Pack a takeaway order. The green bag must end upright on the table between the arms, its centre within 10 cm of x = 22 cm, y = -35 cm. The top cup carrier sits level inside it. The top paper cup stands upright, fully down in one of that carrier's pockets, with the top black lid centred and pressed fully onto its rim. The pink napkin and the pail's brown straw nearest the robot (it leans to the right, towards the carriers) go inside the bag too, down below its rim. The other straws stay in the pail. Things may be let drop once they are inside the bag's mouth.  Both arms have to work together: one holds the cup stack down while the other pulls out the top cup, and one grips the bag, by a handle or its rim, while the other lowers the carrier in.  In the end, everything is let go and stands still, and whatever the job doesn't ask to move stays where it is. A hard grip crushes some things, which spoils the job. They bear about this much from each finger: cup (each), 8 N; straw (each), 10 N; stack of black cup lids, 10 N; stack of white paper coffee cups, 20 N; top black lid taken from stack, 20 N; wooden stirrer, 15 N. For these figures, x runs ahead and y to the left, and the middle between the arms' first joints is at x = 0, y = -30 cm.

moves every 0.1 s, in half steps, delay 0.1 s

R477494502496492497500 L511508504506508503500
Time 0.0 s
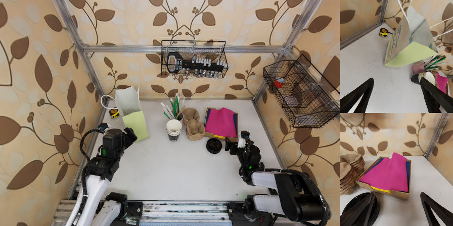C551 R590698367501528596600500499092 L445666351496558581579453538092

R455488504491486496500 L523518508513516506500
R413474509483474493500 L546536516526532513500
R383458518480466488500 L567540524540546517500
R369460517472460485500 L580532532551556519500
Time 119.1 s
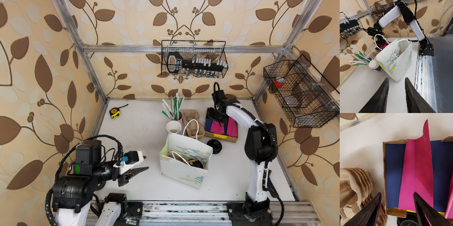C551 R566700402497593536596513475063 L480638306582545535529520407030

R507456493
R504456501508500499500
R503454505510500500500
R503452507512500500500
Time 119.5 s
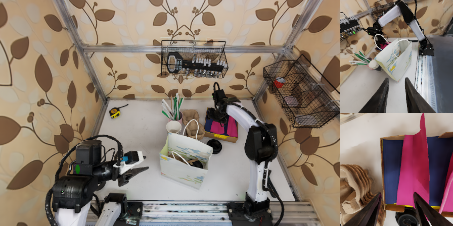C551 R567700400498595532596511475063 L480638306582545535529520407030

R503454509512500500500
R503460509510500502500
R501476506506500501500
R500496502
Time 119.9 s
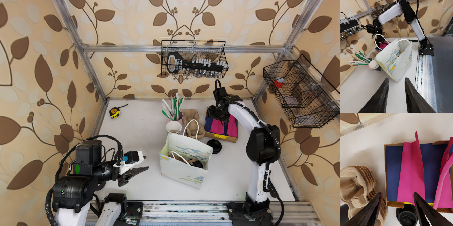C551 R567694401498593537596512475063 L480638306582545535529520407030

R498510498
R500510498
R500510498
R500510498
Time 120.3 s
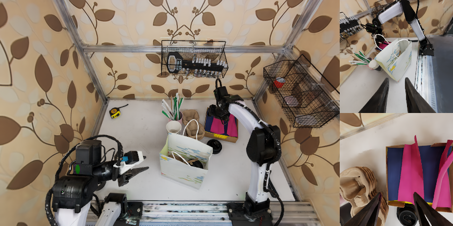C551 R567693402498593538596513475063 L480638306582545535529520407030

R500510500
R500508500
R500508500
R500508500
R500508500
R515510495503500496528
R530512489508500491528
R561512478515500482514
R587492479528502479500
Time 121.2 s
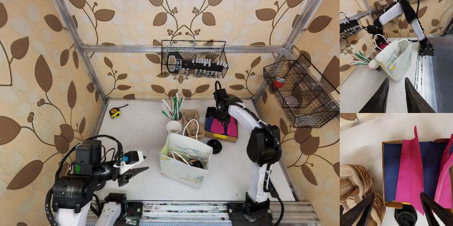C551 R569698399500594535597509476091 L480638306582545535529520407030

R595478490539502476500
R593476504543500477500
R561506521536498482500
R533538530526498488500
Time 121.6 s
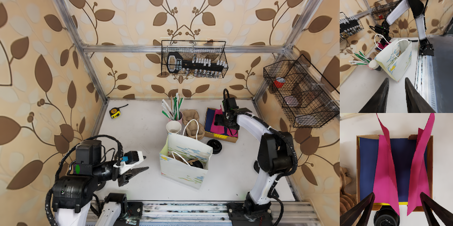C551 R583701392510590543597500476091 L480638306582545535529520407030

R512548533521498496500
R505550531516500499500
R504548525512500500500
R505544519510500500500
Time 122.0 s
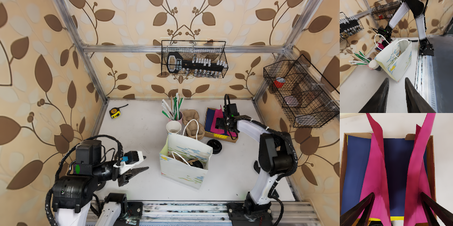C551 R585709394512586549597499477091 L480638306582545535529520407030

R503526515508500499500
R504514513508502499500
R504506513506502499500
R505506509
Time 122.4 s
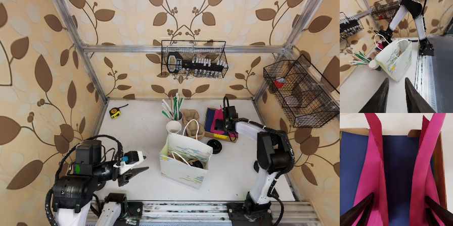C551 R585712395512585551597499478091 L480638306582545535529520407030

R505510505
R506510503
R504508503
R504506501
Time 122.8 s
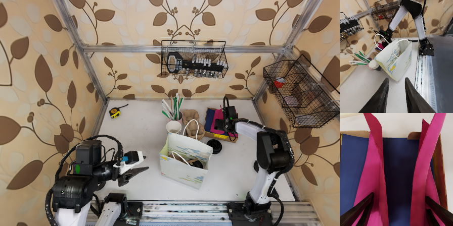C551 R585713396513584552597499477091 L480638306582545535529520407030

R504504501
R502504498
R503502496
R501502496
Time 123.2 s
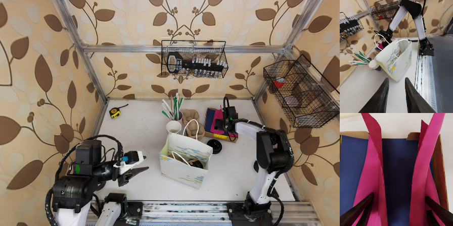C551 R586713396513584553597500477091 L480638306582545535529520407030

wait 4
R500502498
R500502498498500502491
R500502498500500502491
R500502498498500502486
R500502498498500502491
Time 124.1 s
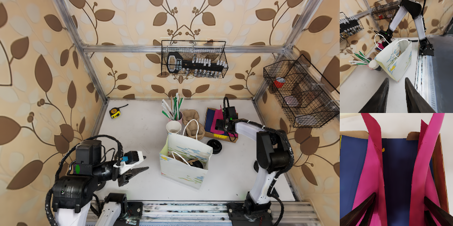C551 R586713396513584553597499477080 L480638306582545535529520407030

R498502498500500502484
R498502498500500502488
R498500498500500500482
R498500498498500500488
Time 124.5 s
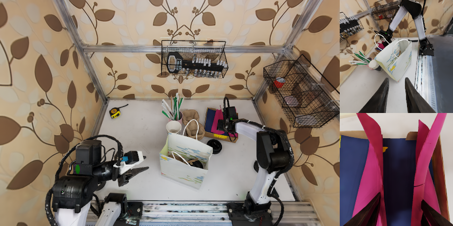C551 R586713396513584553597500477060 L480638306582545535529520407030

R498500498498500500481
R498500498498500500486
R498500498500500500480
R498498500500500500487
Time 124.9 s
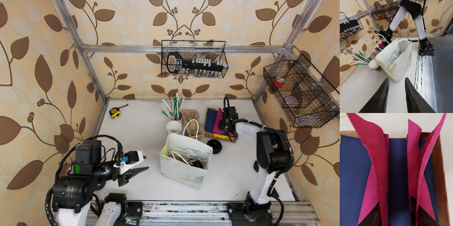C551 R586713396513584553597499477035 L480638306582545535529520407030

R498498498500500500480
R498498500500500500486
R498498500500500500481
R498498500500500500488
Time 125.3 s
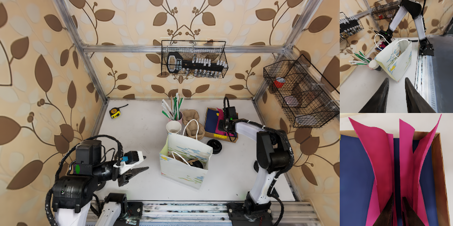C551 R586714396513584553597499477008 L480638306582545535529520407030

hold
hold
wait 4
R498480500
R496460499
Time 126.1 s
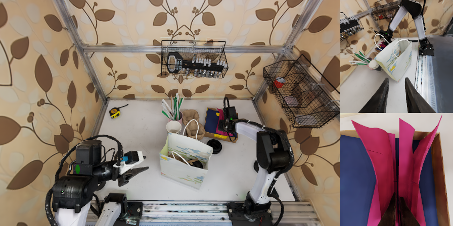C551 R586713396513584553597499477004 L480638306582545535529520407030

R492424501
R487388504
R480352509510496502497
R477334506514494500497
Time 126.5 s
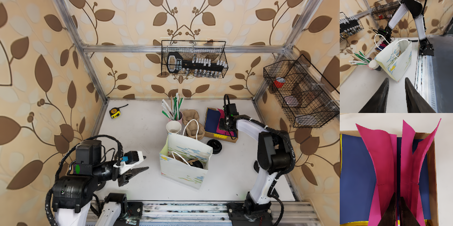C551 R586707395514587548597498476004 L480638306582545535529520407030

R472326487518482501497
R469324466520472500497
R466318453522462500497
R462308453524456500497
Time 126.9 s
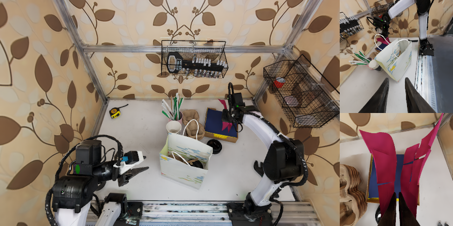C551 R583683392510583555598500482004 L480638306582545535529520407030

R457304456526452501497
R454310451526450501497
R448326440524448500497
R441338431524450500497
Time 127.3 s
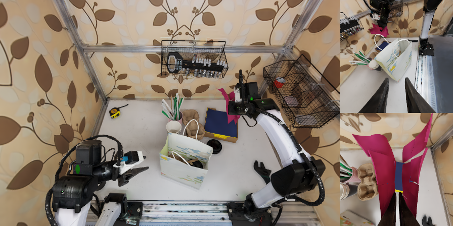C551 R579654385498576565600501501003 L480638306582545535529520407030

R430358416524452502497
R419374406526454503497
R410398391528460505497
R403410383529464507497
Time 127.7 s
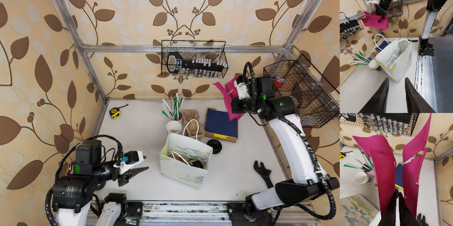C551 R569634372484570570598501522003 L480638306582545535529520407030

R401422381531468510497
R405432384528476511497
R410440391526482513497
R411442395526486515497
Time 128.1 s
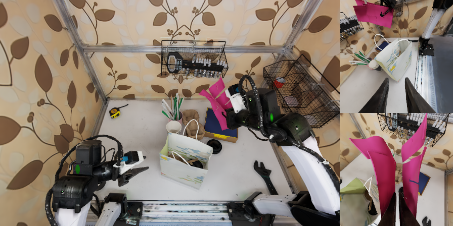C551 R551624350465560572590500544003 L480638306582545535529520407030

R421456409519488509497
R429468420511488506497
R441496445497486495497
R442516459484480487497
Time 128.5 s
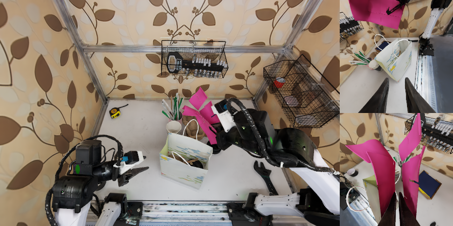C551 R535621331453557568581497558003 L480638306582545535529520407030

R441540465473472479497
R436556460464464473497
R445552458465462478497
R452538459471464483497
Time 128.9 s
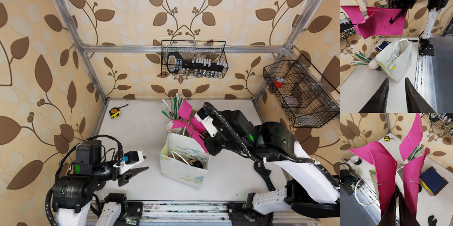C551 R527629327456573553574496567003 L480638306582545535529520407030

R469516466483472493497
R480496478492482501497
R486486487499488506497
R485482493503490509497
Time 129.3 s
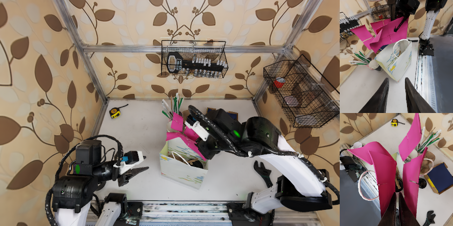C551 R525634322459582539567498574003 L480638306582545535529520407030

R482484497503492509497
R482482499505492509497
R484482499505494509497
R486486501505496509497
